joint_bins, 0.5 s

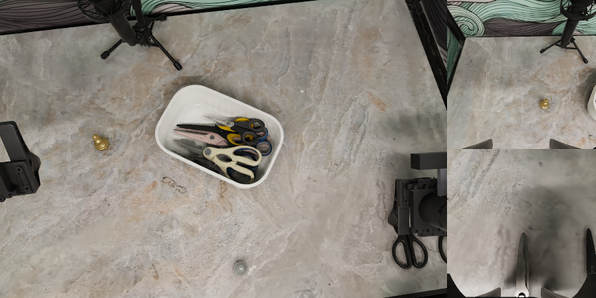R joints -22 67 32 -34 -9 -16, 192 -363 17, 39 2 -92, -6 -100 -5, 52. L joints -1 72 70 -40 -1 0, 336 302 215, 74 1 -67, 0 -100 -1, 74. Camera 139 6 735, 33 -5 -94, -14 -99 0

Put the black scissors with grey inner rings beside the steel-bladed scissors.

140 120 172 77 132 135 177 128 128 128 128 128 128 255
